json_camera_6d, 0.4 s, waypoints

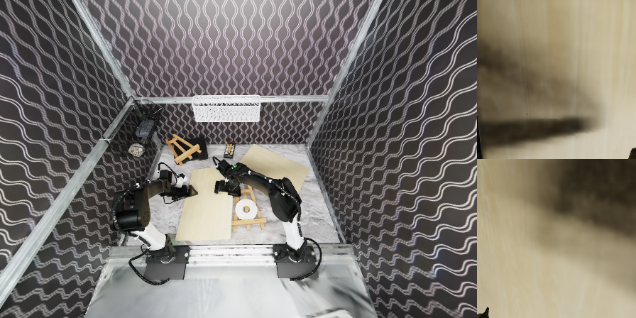R -74 197 882, -31 62 72, 95 21 23, 94. L -289 215 952, 52 33 79, 85 -33 -42, 94. Camera 911, 0 -63 -78
{"right": {"position": [-0.074, 0.197, 0.882], "rotation": [0.012, -0.755, 0.656, 0.949, 0.215, 0.229], "gripper": 0.094}, "left": {"position": [-0.289, 0.215, 0.952], "rotation": [-0.118, -0.887, 0.446, 0.846, -0.325, -0.423], "gripper": 0.094}}

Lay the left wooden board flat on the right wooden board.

{"right": {"position": [-0.087, 0.201, 0.879], "rotation": [-0.003, -0.769, 0.639, 0.933, 0.229, 0.279], "gripper": 0.094}, "left": {"position": [-0.284, 0.216, 0.949], "rotation": [-0.113, -0.883, 0.456, 0.832, -0.335, -0.442], "gripper": 0.093}}
